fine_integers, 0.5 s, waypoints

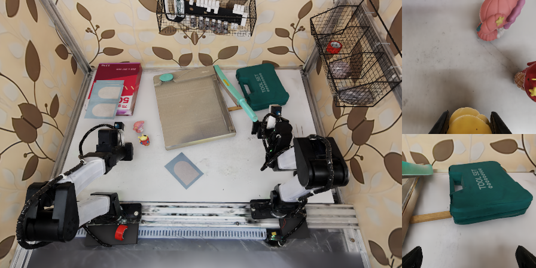R 348 -299 98, 95 3 -30, 1 -100 -4, 93. L 260 284 42, 58 -4 -81, -5 -100 1, 38. Camera -185 -30 919, 50 0 -87, -3 -100 -2
34788,-29904,9793,-24956,200,-18372,9320,25970,28449,4225,29705,-751,9499,3801

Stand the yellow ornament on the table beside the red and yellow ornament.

34792,-29902,9804,-24952,202,-18377,9320,25696,28491,3446,29746,-1070,9344,0
